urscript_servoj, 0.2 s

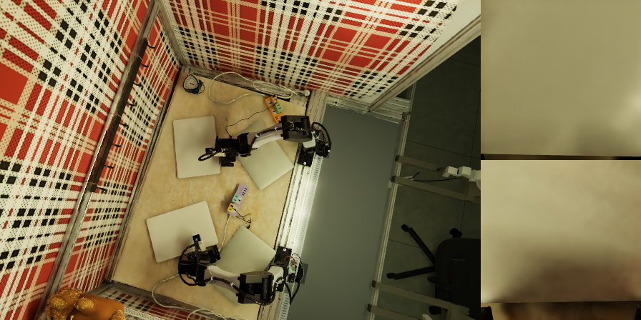R joints 21 109 65 -15 0 -1, 418 -144 25, 47 18 -87, 37 -93 0, 93. L joints 10 109 68 -40 16 64, 368 321 15, 17 -26 -95, -83 -55 0, 93. Camera 253 89 1406, 5 -17 -98, -96 -26 0
servoj([0.3748, 1.9093, 1.1313, -0.2630, -0.0084, -0.0235]) # right
rq_move(0) # right
servoj([0.1686, 1.9092, 1.1918, -0.7044, 0.2869, 1.1207]) # left
rq_move(0) # left

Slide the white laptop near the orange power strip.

servoj([0.3760, 1.9315, 1.1362, -0.2576, -0.0089, -0.0216]) # right
servoj([0.1602, 1.9094, 1.1856, -0.6935, 0.3141, 1.1170]) # left
